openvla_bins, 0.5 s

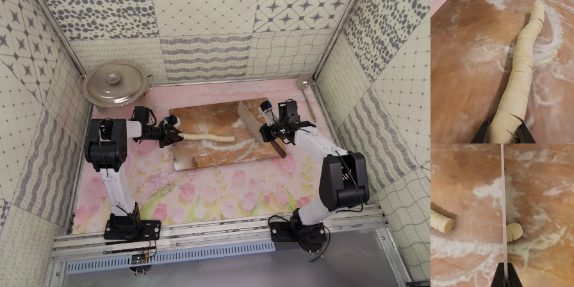R 196 -54 1012, -37 -4 93, 88 -35 33, 3. L -156 -33 1073, 84 7 54, 25 83 -49, 26. Camera 944, 2 -51 -86

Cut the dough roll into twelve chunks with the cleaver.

142 125 130 127 147 160 0 128 128 128 128 128 128 72
